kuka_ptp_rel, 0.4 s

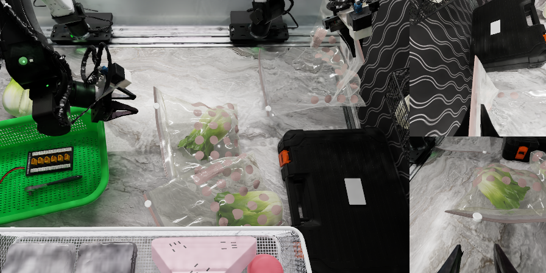R joints 16 114 88 -57 -53 -82, 347 -67 141, -14 80 -59, 98 18 2, 39. L joints 32 56 52 -35 4 38, 268 460 241, 69 36 -63, 6 -89 -45, 8. Camera 677 113 716, -38 0 -92, 1 100 0

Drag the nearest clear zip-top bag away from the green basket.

R: PTP_REL {A1 0.14, A2 -0.30, A3 -0.53, A4 0.83, A5 0.10, A6 0.43}
R: GRIP(39.9)
L: PTP_REL {A1 0.13, A2 -0.31, A3 -0.26, A4 0.35, A5 0.23, A6 -0.06}
L: GRIP(2.8)
